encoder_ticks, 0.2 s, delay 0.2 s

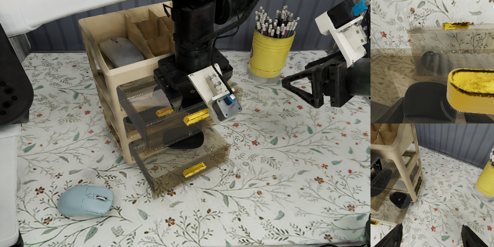R joints 2 44 38 -25 -32 -16, 261 -201 225, 70 57 -44, 62 -78 -3, 72. L joints -54 113 114 -84 -6 100, 251 -2 184, 16 -3 -99, -44 89 -10, 70. Camera -133 30 497, 71 -3 -70, -4 -100 1
2072,2547,2484,1767,1684,1868,72,1438,3330,3342,1094,1976,3185,70

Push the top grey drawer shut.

2441,2436,2444,1769,2137,2095,72,1451,3205,3240,1166,2023,3123,69
